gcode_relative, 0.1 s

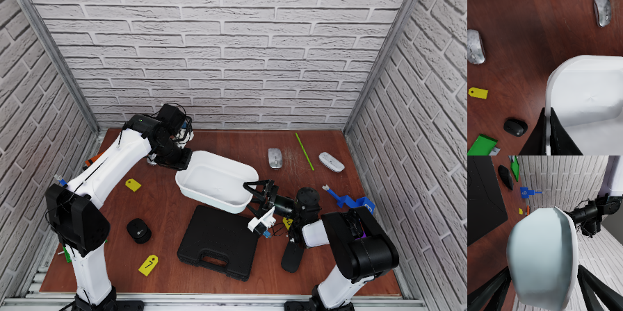R 304 -94 176, 35 94 2, 0 -2 100, 92. L 389 109 201, 24 -22 -95, -34 -93 13, 6. Camera -119 -43 881, 63 -1 -77, 0 -100 2

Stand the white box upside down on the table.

T2 G91 G1 X0.0 Y0.0 Z0.0 A0.0 B0.0 C0.0 S0.0
